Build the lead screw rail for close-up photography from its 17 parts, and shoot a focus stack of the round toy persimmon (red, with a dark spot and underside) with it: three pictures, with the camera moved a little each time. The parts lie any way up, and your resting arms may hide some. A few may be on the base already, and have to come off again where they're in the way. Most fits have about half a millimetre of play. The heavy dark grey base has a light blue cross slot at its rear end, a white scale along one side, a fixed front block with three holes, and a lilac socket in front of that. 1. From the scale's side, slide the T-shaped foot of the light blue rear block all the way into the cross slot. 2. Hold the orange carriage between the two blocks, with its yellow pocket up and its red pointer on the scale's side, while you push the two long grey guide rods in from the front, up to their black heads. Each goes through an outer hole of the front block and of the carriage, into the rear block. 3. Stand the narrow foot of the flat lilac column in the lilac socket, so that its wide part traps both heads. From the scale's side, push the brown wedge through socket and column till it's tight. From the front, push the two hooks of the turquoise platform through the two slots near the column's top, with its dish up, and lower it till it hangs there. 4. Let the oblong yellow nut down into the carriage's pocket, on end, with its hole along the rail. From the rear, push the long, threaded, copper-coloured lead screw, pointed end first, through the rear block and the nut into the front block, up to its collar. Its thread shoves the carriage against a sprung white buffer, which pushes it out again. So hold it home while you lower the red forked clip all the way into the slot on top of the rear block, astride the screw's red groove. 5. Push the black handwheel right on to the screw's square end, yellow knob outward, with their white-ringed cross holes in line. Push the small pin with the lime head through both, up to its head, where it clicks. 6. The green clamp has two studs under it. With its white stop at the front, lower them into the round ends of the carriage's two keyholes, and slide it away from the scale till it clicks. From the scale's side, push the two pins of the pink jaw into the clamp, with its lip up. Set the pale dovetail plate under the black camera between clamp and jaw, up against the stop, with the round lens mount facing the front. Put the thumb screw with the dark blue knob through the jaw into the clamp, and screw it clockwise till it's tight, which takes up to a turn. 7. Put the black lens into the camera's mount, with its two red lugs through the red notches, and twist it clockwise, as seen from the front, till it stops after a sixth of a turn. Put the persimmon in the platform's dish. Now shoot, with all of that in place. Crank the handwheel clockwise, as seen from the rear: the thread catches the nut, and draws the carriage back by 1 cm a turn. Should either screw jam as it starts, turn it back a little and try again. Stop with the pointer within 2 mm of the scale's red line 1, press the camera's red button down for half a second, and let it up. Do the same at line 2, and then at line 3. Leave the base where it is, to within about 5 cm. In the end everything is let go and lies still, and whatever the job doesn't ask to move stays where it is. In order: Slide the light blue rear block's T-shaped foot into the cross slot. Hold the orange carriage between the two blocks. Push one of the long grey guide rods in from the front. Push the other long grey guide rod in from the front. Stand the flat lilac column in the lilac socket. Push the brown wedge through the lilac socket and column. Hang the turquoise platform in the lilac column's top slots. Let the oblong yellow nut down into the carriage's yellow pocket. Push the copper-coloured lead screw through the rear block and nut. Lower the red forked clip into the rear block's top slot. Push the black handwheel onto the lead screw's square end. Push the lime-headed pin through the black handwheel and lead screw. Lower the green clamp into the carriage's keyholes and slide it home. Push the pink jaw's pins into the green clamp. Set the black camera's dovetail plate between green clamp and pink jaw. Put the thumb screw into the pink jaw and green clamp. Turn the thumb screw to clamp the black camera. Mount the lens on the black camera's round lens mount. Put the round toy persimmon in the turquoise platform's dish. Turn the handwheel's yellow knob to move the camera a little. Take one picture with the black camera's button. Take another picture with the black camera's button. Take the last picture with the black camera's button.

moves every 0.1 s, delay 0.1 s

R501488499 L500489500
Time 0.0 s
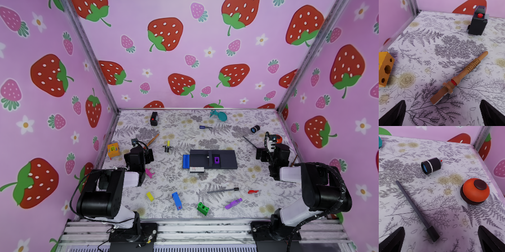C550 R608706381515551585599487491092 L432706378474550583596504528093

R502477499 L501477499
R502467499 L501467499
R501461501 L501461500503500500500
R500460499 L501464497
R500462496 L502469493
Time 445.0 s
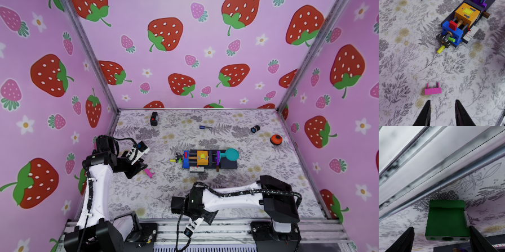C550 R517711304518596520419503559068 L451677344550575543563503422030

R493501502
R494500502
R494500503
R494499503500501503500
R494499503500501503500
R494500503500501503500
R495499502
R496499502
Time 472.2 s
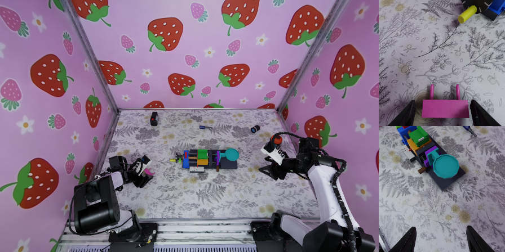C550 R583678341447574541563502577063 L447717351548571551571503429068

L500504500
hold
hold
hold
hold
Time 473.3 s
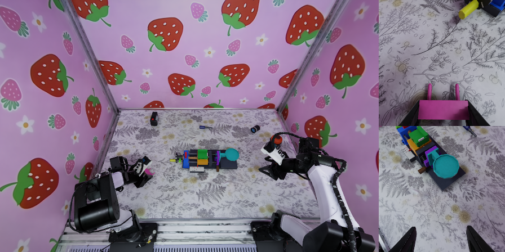C550 R583678341447574541563502577063 L447718351548572550571502429052

hold
hold
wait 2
L499486502501500500490
L498472504502500501490
L508456507501497503490
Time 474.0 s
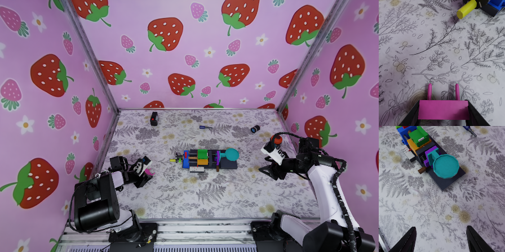C550 R583678341447574541563502577063 L447717350549573549570501429052

L518445509500494506490
L534447507496486506490
L539454504491477504490
L535467503489471502490
L526474506490466500490
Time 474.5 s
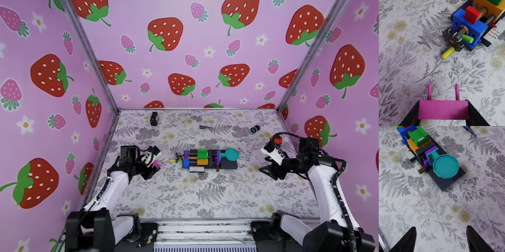C550 R583678341447574541563502577063 L464696352542576550572506431052

L517479509493466500490
L518480511497467499490
L522479513500467499490
L524481513501469498490
L526483513503470497490
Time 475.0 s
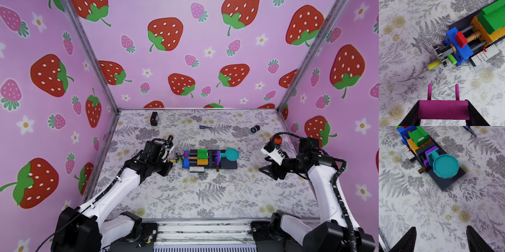C550 R583678341447574541563502577063 L478691351527582550587501451052

L528484513505470496490
L532484512507471496490
L521484512508476496490
L520486512509477496490
L523489509510478496490
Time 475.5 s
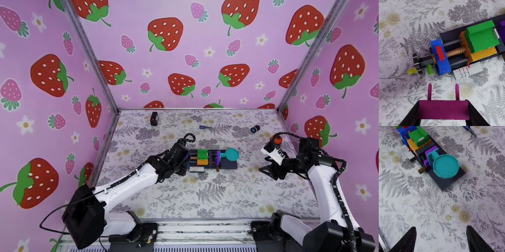C550 R583678341447574541563502577063 L491690351516582554596500471052

L534491508510479497490
L526491507510483496490
L524492509511483495490
L525494508513483495490
L536497507514483495490
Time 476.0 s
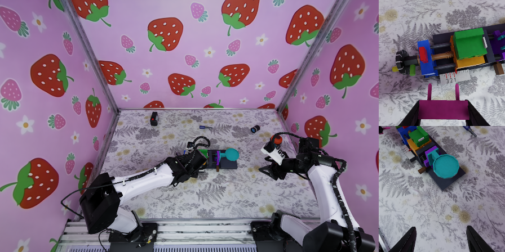C550 R583678341447574541563502577063 L505694349507580560599503484052

L530496506513486495490
L526498508513486494490
L522498509513487494490
L525501509513488495490
L523500507512491495490
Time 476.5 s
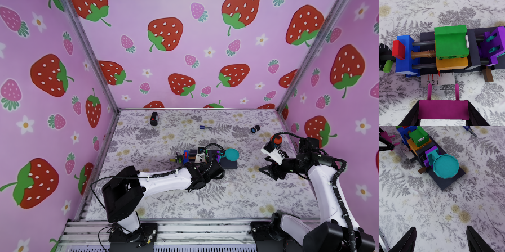C550 R583678341447574541563502577063 L515699347503577564600503492052

L514496515511492495490
L506490521510492495490
L504488524510493496490
L503489524509494496490
L500490523508495497490
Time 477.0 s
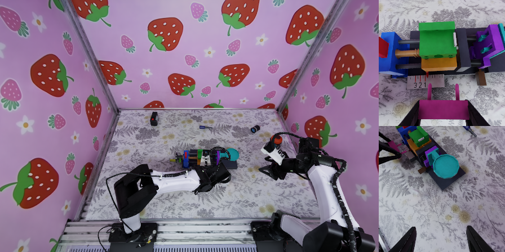C550 R583678341447574541563502577063 L519702349502575566600502495052

L499491521508495498490
L500492515508496499490
L499494509507497500490
L498494507507497500490
L498493508507496500490
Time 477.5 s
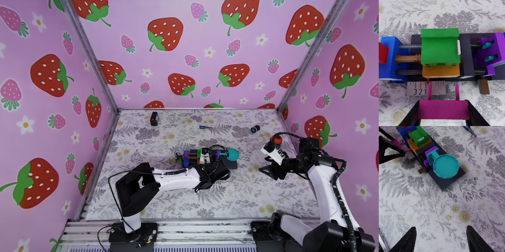C550 R583678341447574541563502577063 L518702351501575566600502496052

L498493508507496500490
L497493509507496500490
L497493509507496500490
L497493509507496500490
L498494507507497500490
L498495505505497500490
L498498504503498500490
L499500501
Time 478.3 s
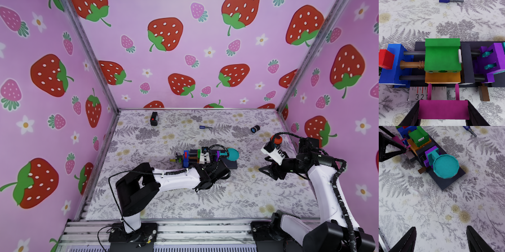C550 R583678341447574541563502577063 L518700354499570571600502499052

hold
hold
hold
hold
hold
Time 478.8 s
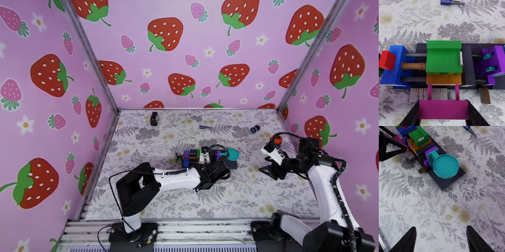C550 R583678341447574541563502577063 L518701354499570571600502500052

hold
L500501502
L500501504
L500501507
L502500508
L501502508
L501503508499501501490
L501505506
L501506505
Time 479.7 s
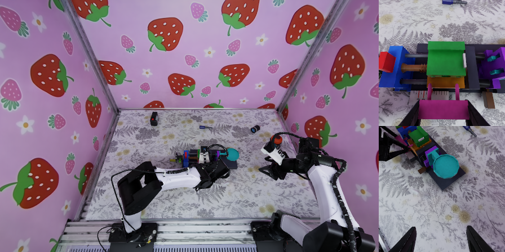C550 R583678341447574541563502577063 L517702356497570571600503501052

L503501505
L505497505500502498490
L505496504
L504496504
L503497503
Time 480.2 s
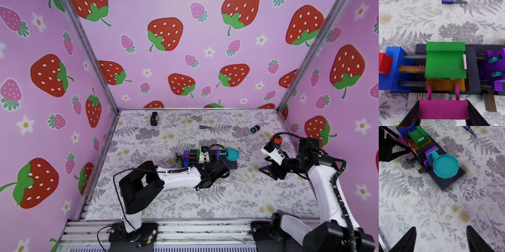C550 R583678341447574541563502577063 L517703356497570572600503501052

L503497503
L503497503
L503498503
L503497502
L503497501
L503497501
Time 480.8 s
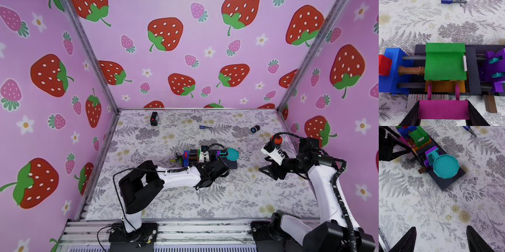C550 R583678341447574541563502577063 L517703357498571571600503500052

L503496501
L502496501
L501497501
hold
hold
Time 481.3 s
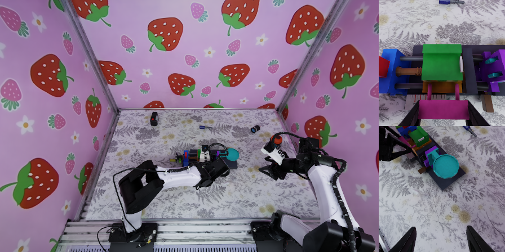C550 R583678341447574541563502577063 L518702357499570571600502499052

L499499501
L499500502
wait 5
L500500500
L499500501
L499500503
L499499504
L499499503
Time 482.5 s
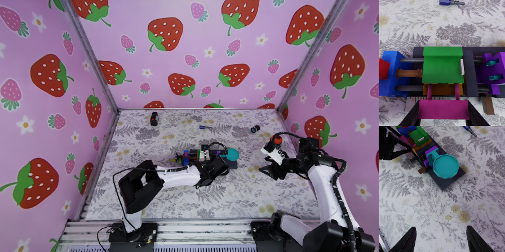C550 R583678341447574541563502577063 L518702358499570571600502499052

hold
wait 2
L501499503
L501499505
L501499507
L501500507
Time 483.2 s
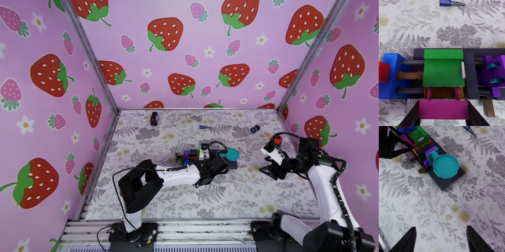C550 R583678341447574541563502577063 L518702359500571571600502499052

L501500506
L501501504
L501501504
L500501504
L501501503
L500501503
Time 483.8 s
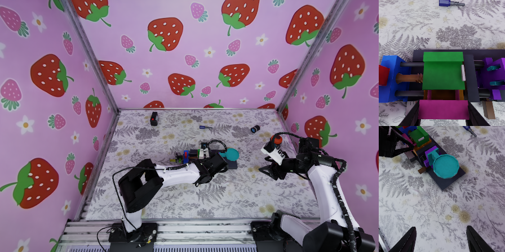C550 R583678341447574541563502577063 L518702360500571570600501499052

hold
hold
hold
hold
hold
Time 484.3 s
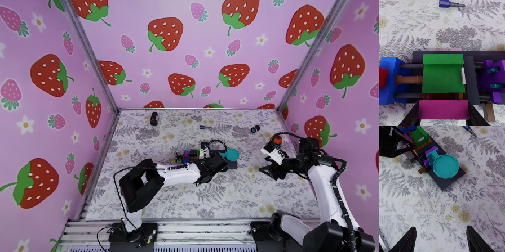C550 R583678341447574541563502577063 L518702361500571571600501499052

hold
L500500499500500501525
L500500499500500501525
L500500499500500501523
L499502498
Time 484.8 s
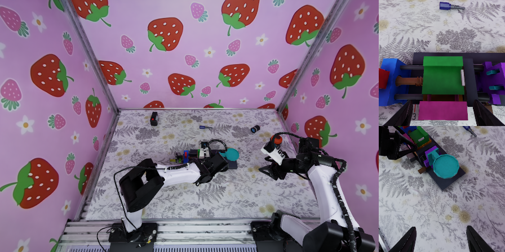C550 R583678341447574541563502577063 L518701361499570572600501500076

L499503498
L499503498
L499503498
L499503498
L498502498
L499502498
L499502499
